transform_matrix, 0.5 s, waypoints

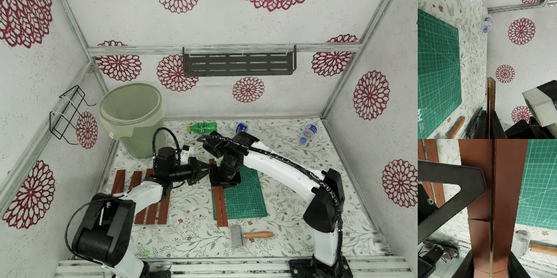R 259 22 178, -1 25 -97, 1 -97 -25, 36. L 337 43 177, 26 -93 -25, 0 -26 97, 4. Camera -104 68 878, 64 -3 -77, -7 -100 -2
right matrix: 1.000 0.007 -0.006 0.259 0.008 -0.967 0.254 0.022 -0.004 -0.254 -0.967 0.178; gripper: 0.036
left matrix: 0.965 0.004 0.260 0.337 0.252 -0.262 -0.932 0.043 0.065 0.965 -0.253 0.177; gripper: 0.004

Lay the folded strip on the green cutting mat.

right matrix: 1.000 0.004 0.000 0.261 0.003 -0.967 0.253 0.023 0.001 -0.253 -0.967 0.177; gripper: 0.030
left matrix: 0.966 -0.009 0.257 0.337 0.246 -0.260 -0.934 0.046 0.075 0.966 -0.249 0.178; gripper: 0.025
